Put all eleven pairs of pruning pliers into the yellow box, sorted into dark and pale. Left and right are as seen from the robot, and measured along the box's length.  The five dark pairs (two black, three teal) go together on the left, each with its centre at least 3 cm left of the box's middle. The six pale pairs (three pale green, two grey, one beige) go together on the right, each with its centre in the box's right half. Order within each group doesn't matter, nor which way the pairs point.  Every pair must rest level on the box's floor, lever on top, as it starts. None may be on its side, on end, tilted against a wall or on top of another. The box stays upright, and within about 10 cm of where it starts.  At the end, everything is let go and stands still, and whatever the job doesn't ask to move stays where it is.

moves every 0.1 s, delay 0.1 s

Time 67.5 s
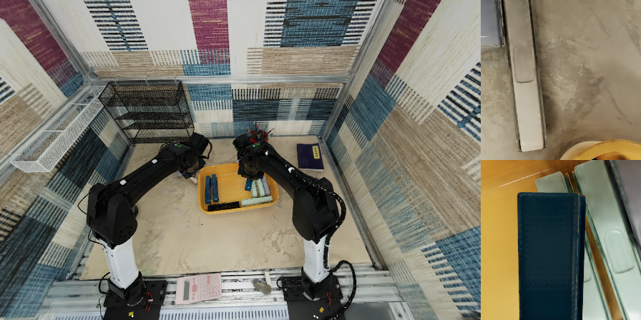C550 R504669368500595532598506483025 L441664374481587545572481567031

R423504502501475505490 L465506496497495496500
R440504501501481504490 L486501497499500496500
R454504499500486503490 L499498497500502497500
R474502497500491502490 L506495498500503497500
R486498498500494501490 L505495497500503497500
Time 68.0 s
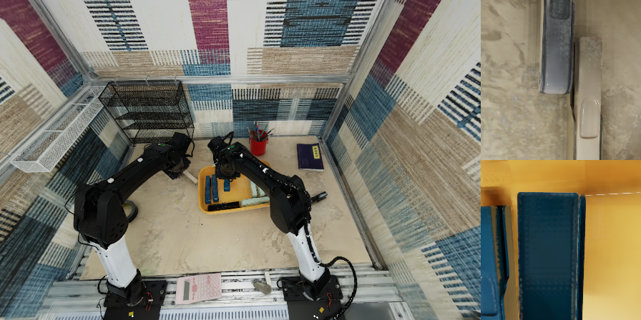C550 R480672369488594532599510508025 L428667375479589540565482574031

R492497498500496501490 L505495496500503498500
R493497499500497501490 L504495496500503498500
R493497499500497501490 L503495497
R493498499500497501490 L503498497
R493499499 L502500498
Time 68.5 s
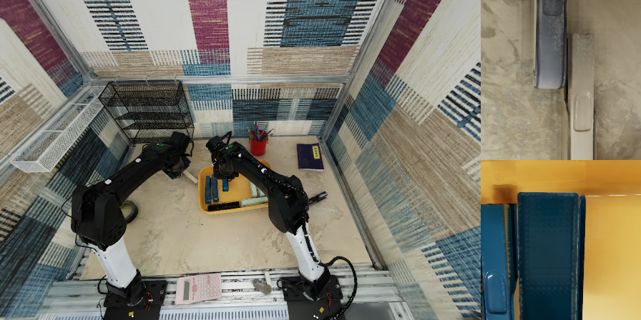C550 R478672369487594531599510511025 L429666374482589542566480573031

R495500499 L501502498
R496500499
hold
hold
hold
